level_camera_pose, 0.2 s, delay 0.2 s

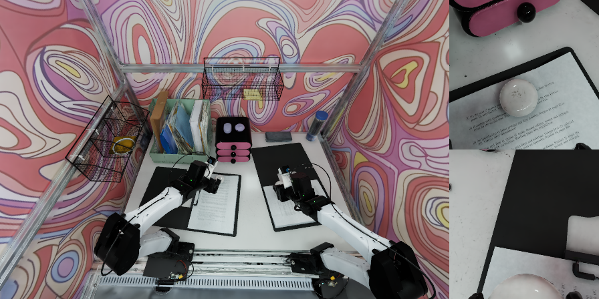R 245 783 413, -22 68 69, 95 0 31, 51. L -78 768 452, 37 70 61, 85 1 -52, 79. Camera 891, -2 77 63, 100 2 0
R561696353478568569595500531051 L481692363537570561585501448079

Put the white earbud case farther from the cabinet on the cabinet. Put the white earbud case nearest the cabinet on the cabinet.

R561696353478568569595500531045 L478696359536573559585500448080
